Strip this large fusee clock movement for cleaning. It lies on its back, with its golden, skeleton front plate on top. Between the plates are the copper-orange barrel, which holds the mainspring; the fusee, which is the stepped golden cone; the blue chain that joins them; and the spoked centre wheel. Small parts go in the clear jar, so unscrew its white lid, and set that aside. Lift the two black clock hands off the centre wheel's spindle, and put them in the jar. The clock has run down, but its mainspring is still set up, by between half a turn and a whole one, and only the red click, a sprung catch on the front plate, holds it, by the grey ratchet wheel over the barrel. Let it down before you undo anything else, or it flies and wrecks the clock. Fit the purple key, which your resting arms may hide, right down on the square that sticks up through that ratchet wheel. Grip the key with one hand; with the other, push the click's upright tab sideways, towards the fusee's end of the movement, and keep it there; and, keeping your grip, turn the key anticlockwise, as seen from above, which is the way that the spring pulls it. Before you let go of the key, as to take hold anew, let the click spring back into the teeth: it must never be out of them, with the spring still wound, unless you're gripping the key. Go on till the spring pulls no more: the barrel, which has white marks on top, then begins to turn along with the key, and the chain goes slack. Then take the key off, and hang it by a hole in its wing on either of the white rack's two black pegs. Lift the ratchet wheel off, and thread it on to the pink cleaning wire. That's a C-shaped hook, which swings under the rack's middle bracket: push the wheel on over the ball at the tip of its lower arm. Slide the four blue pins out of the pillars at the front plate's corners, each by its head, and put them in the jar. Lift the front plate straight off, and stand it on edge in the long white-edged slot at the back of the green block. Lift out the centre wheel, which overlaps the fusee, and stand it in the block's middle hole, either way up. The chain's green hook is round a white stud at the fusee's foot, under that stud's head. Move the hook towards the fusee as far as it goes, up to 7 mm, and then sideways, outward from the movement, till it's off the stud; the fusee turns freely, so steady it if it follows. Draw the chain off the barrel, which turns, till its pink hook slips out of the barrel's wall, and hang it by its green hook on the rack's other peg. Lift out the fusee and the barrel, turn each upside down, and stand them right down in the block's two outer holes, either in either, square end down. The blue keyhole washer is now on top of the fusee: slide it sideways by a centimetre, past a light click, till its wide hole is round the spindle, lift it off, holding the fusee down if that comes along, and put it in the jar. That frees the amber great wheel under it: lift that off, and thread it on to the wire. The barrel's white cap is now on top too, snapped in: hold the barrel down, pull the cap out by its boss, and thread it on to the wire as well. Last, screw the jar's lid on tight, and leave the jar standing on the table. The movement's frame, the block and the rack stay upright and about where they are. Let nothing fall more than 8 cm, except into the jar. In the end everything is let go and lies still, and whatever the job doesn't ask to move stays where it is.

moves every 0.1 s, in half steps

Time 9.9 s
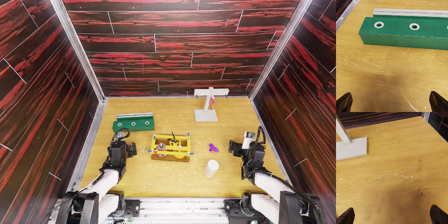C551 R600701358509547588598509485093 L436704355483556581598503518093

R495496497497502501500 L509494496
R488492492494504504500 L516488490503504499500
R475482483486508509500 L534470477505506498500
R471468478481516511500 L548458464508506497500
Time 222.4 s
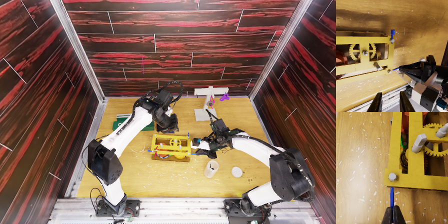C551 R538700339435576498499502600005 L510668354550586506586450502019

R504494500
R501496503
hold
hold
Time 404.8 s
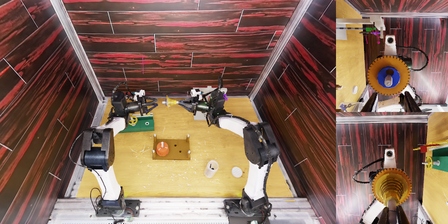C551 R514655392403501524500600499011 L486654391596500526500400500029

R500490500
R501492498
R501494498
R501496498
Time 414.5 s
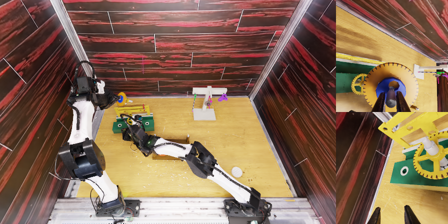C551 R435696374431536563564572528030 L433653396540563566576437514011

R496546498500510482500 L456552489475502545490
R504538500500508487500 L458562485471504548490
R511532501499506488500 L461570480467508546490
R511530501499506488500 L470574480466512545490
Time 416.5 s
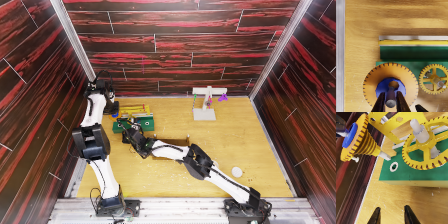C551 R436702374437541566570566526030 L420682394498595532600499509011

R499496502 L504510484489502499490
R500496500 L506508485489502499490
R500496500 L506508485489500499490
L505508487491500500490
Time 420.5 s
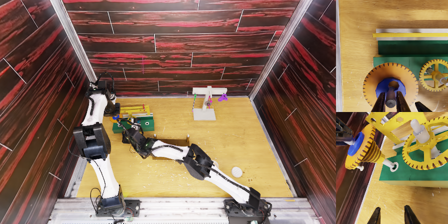C551 R436702374437540566570567526030 L421685392498596526600499508011

L500518500494500499490
L500518500
L500510500
hold
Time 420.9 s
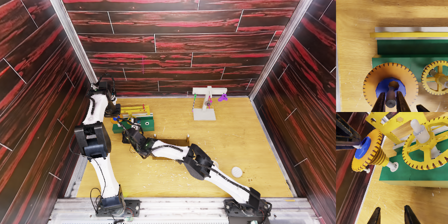C551 R436702374437540566570567526030 L421688393499597524600499508011

L499496497
L499496497
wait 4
L501500498
L499504497
L499510497
L501516498
L501524498502500501490
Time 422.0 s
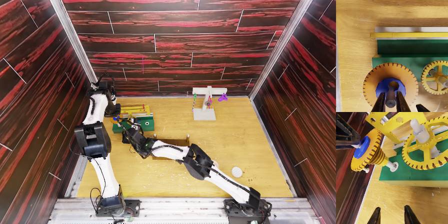C551 R436702374437541566570567526030 L421688393499597524600499508011

L500528500
L501526498
L501518498
L501516498
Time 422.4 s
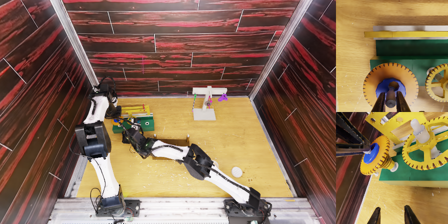C551 R436702374437541566570567526030 L421692393499597524600499508011

L501510498
L501508498
L501506498
L501504498
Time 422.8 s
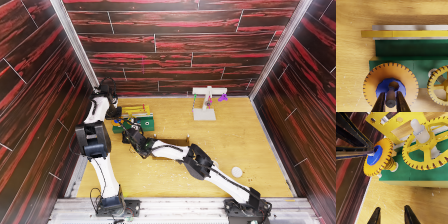C551 R436702374437541566570567526030 L421694393499597524600499508011

hold
hold
hold
hold
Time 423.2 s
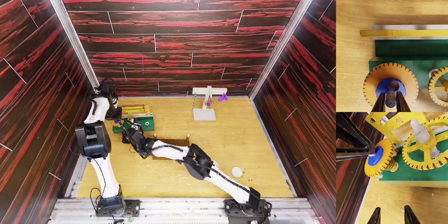C551 R436702374437541566570567526030 L421694393499597524600499508011

hold
hold
hold
hold
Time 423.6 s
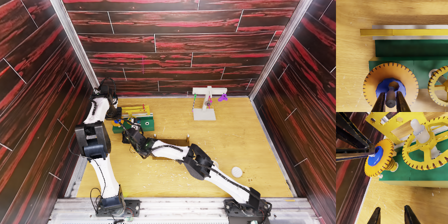C551 R436702374437541566570567526030 L421694393499597525600499508011

hold
R508494497499500497500 L500498500502500501517
R516488495498500495500 L500498500502500501517
R538472488495500484500 L500492500502500501514
R556460484494500477500 L499484502
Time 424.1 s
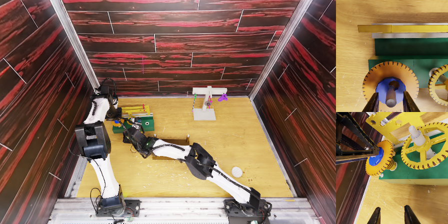C551 R439699373438544565572564525030 L421694392499597524600499508027

R547470488495500479500 L498482504
R553474484494500477500 L499472502
R562490480493500470500 L499462502
R575506473491500461500 L497452501
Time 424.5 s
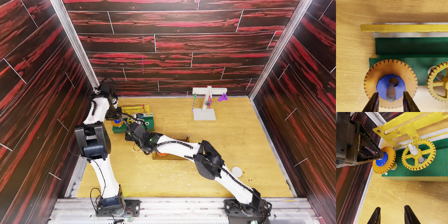C551 R446689369442550564577559524030 L421692392499597524600500508027

R583500470490500459500 L497446501
R587494470491500457500 L498448499
R585496474490500459500 L497452496
R592508473491500455500 L498460495
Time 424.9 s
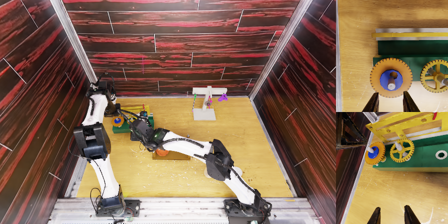C551 R456682364449561560585548524030 L421685392498596526600500508027

R598520471489500452500 L498472495
R594530474491500453500 L498480495
R595534472489500452500 L498484499
R601538473490500450500 L497490501
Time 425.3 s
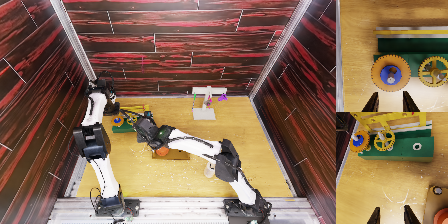C551 R468680358459572556591533524030 L421683391498597525600500508027

R593538476490502454500 L497492501
R591542479491502455500 L496492503
R583544482491500460500 L496492503
R580546485492500462500 L498492504
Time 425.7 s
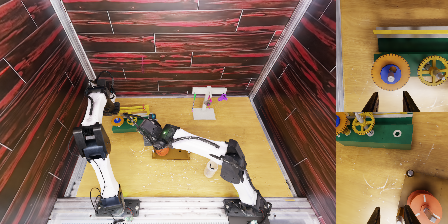C551 R479683354471581552595519524030 L421682391498597525600500508027

R566540489494500468500 L496496503
R556536495497502471500
R549532500498502477500 L497504501
R546532501500502478500 L500506500
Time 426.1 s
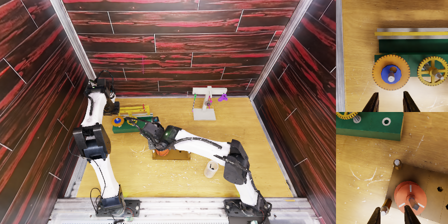C551 R485686351478584549596511525030 L421681392498597526600500508027

R544528502499502479500 L500506500
R538524504500504482500 L500506500
R535522507499504484500 L500506500
R536524505500504482500 L502506501
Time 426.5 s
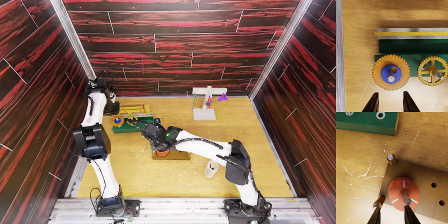C551 R487687350481586548596508526030 L421681392498597526600500508027

R536526505500504482500 L500504500
R533524506501504485500 L500504500
R528520507500504487500 L499504502
R522516509502504487500 L500504500
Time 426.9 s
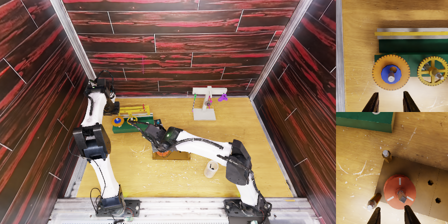C551 R489688349483587547597505525030 L421681392498597526600500508027

R521514511503504490500 L500504500
R519514512503504490500 L500504500
R519514512503502490500 L500504500
R517514511502502492500 L500504500
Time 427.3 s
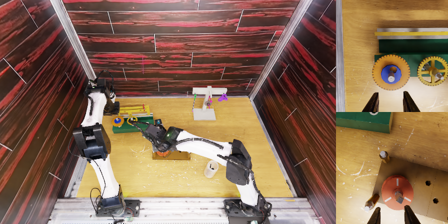C551 R490689350485586548597503525030 L421681392498597526600500508027

R512514506500502491500 L500504500
R508510502 L500504500
R502508501 L500504500
R497506501 L500504500
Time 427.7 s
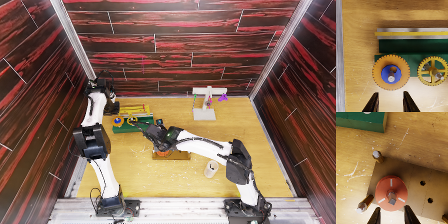C551 R492689350488587548597500524030 L421681392498597526600500508027

R496506500 L500504500
R493506501 L500504500
R493506501 L500504500
R493506501 L500504500
R496508500
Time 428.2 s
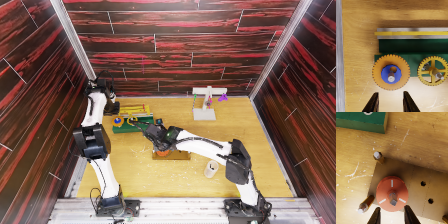C551 R492689351488587548597500524030 L421681392498597526600500508027

R498508499
R499504497
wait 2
R500502500
R499506502499500502500
R501512503498500504500
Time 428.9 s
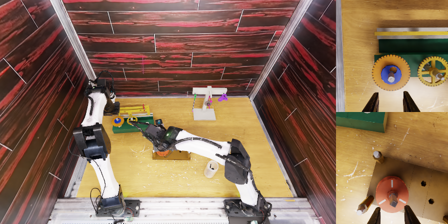C551 R492690351488587548597500524030 L421682392498597526600500508027

R500520504495500504500
R502528505495500504500
R502528505494500504500
R500528504494498504500
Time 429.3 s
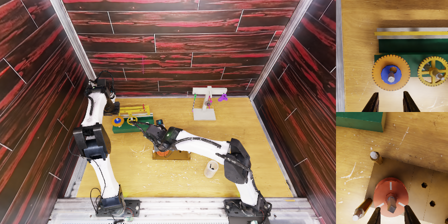C551 R492692352488587548597501523030 L421682392498597526600500508027

R497522501494498504500
R498526499494498504500
R499530497495498502500
R499530497495498502500
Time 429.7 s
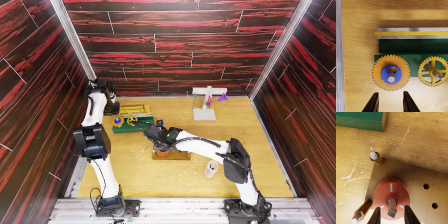C551 R492694352487587548597502523030 L421682392498597526600500508027

R499524497
R498518499
R499516497
R499516497
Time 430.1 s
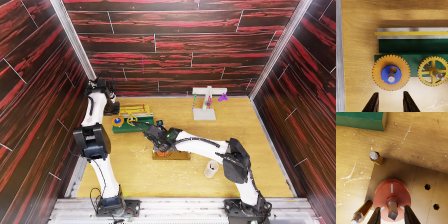C551 R492695352486587548597502524030 L421682392498597526600500508027

R502518496
R502516496
R501510498
hold
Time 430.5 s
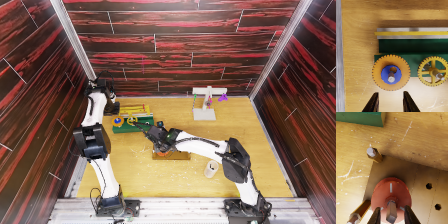C551 R492697352486588546597503524030 L421682392498597526600500508027

hold
hold
hold
hold
R500500500500500500470 L503498499500498496500
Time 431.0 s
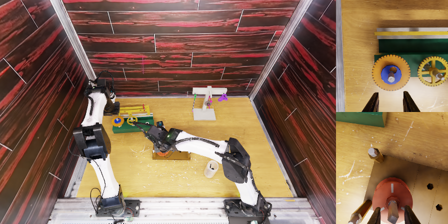C551 R492697352486588545597503524021 L421682392498597526600500508027

R500500500500500500470 L505496496502498492500
R500498500500500500489 L514488491506496480500
R500496500500500500490 L523482485507494468500
R500488500500500500490 L531464480513492457500
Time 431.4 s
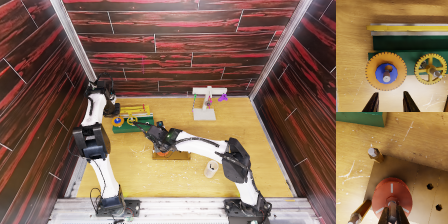C551 R492697352486588545597503524011 L423685390506597524599492509027

R500482500 L536444478519490449500
R500474500 L541430476524490445500
R500464500 L545424478526490441500
R501450498 L547426479526490441500
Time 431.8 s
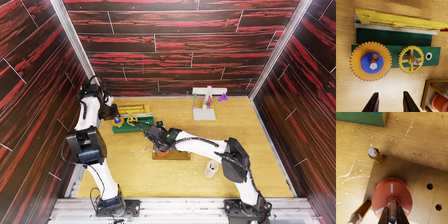C551 R492697352486588545597503524011 L427680385527591530594468513027

R503438499 L548430477524490440500
R505424498500500509490 L549430478524490440500
R509410500501500516490 L548428480525490439500
R514400503499500529490 L548424482525492439500
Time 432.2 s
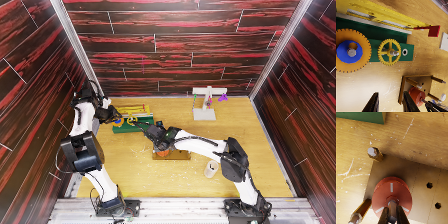C551 R492697352487590542597502525011 L432676381548579538581443516027

R518390505498502539490 L546422481525492439500
R523380507498502553490 L548422480525492439500
R520370513497506563490 L548420480527492439500
R508360524498508578490 L550418481527492438500
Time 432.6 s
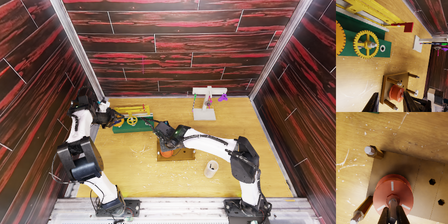C551 R500696350481592534596510526012 L438672377565561546561422516027

R485360530504510572490 L536426491524494454500
R461362527509508565490 L521436499520498470500
R442366522513506558490 L511446505517500484500
R435366514516502557490 L506456501514500489500
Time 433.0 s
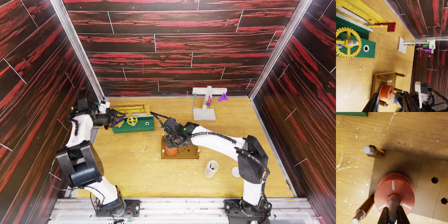C551 R505695352478592532596516522012 L441668377571549550550414514027

R435368514516502557490 L505462498511500492500
R435368514516502557490 L505464496510500494500
R436368515516502557490 L505468496509500496500
R436372515516502556490 L502478496506502496500
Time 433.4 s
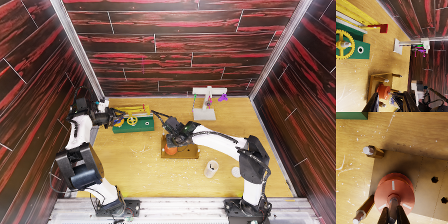C551 R505693353475592532596520518012 L442664376572545552547412510027

R440368516514498565490 L514480491506498483500
R443368523512494573490 L529480488507496468500
R448380532511492580490 L543472482509496455500
R485462533501494550490 L548458489516494452500
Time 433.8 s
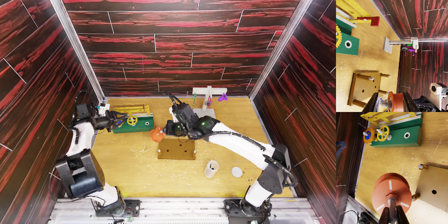C551 R495659354433564537573564524011 L446663372577532555532406511027

R515562541485498521490 L551446497519494449500
R517614542473498509490 L552444504520494452500
R511608539474498511490 L549438509522496457500
R500584545480498517490 L536440514522494466500
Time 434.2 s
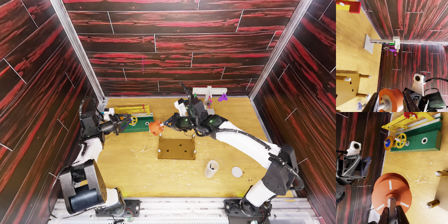C551 R496656359419549531556581519011 L454661370580512559509401508027

R494572551482500522490 L528442512520494474500
R489570557482500522490 L514448512517494484500
R485576564479502523490 L504460513514494494500
R480588570477502522490 L500476513510492498500
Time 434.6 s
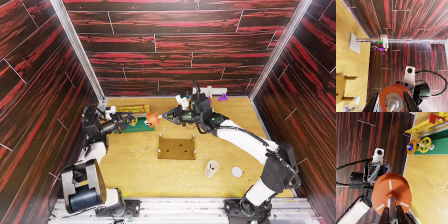C551 R494647364407528526532593517011 L456655370581501559500400502027

R475596575475504523490 L500490513505492498500
R473598578476506521490 L500494513504492500500
R474596577477508519490 L500498513504494500500
R478594574479510514490 L501500512502494501500
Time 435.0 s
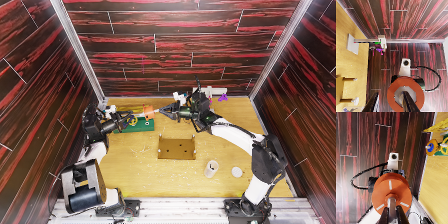C551 R490644369402509520511599510011 L457653371581500559500400500027

R487598565483512503490 L497504510
R490598564485516499490 L498506508
R489596566486518497490 L497506505
R487598570486518497490 L498506504
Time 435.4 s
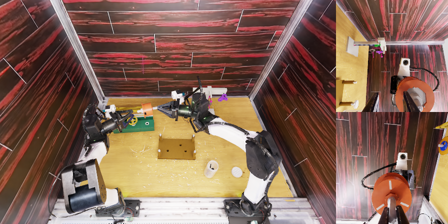C551 R488641371401500516501600507011 L457653372579499561500400499027

R487604574485520494490 L499506502
R489608575486520493490 L500506500
R492612572485522490490
R492610572485522490490
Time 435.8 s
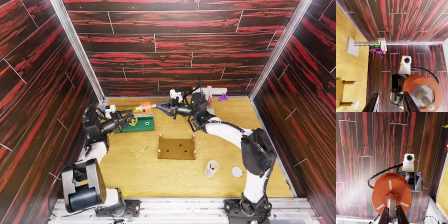C551 R487640373401494515495600506011 L457654372579500561500400499027

R489612573485522490490
R490614571486522488490
R493618571485524486490
R495622567486524484490
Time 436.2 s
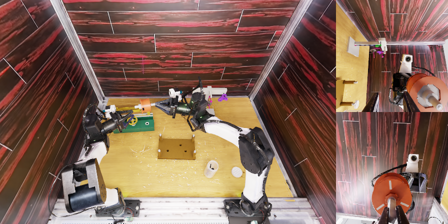C551 R486638373401491513491599505011 L457654372579500561500400500027

R496622565487524482490
R496624565487524482490
R495626567486524479490
R497622563488524480490
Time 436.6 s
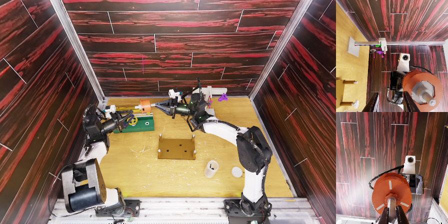C551 R485643376401492515493600504011 L457654372579500561500400500027

R499602554489522483490
R501572538491518486490
R502542523495514493490
R503518513497510496490
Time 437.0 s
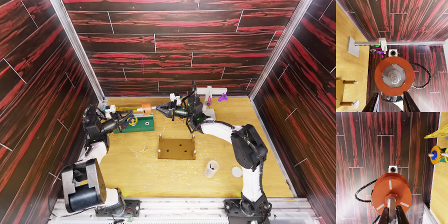C551 R485653381403500523500600500011 L457654372579500561500400500027

R500506504
hold
R497498496
R498498495
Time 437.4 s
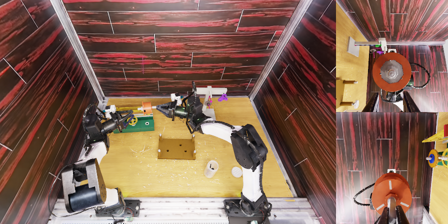C551 R486654382403500526500600500011 L457654372579500561500400500027

R498498495
R498498495
R498498495
R500498496
R501496498
R499494497
R499494497
R499494497
R499494497 L503500504
R499494497 L505500507
